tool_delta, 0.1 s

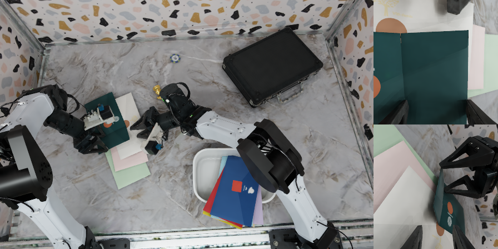R -159 775 292, -89 42 -16, -45 -81 38, 34. L -271 794 264, 56 82 -14, 35 -39 -85, 64. Camera 828, 0 93 38, 100 0 0

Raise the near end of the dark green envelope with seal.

R500500500 L483496519481493490497
